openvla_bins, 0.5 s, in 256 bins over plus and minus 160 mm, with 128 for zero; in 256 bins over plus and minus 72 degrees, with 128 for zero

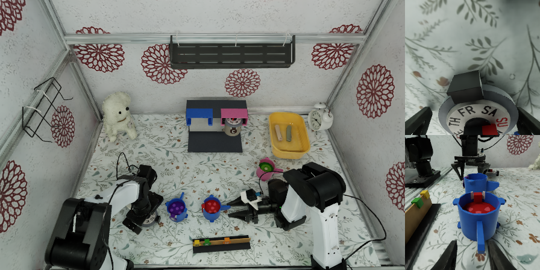R 106 274 888, -99 14 8, -5 -74 67, 40. L -205 305 891, 0 65 76, 50 -66 56, 94. Camera 897, 0 -64 -77

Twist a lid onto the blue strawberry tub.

128 128 128 128 128 128 109 128 128 128 128 128 128 255
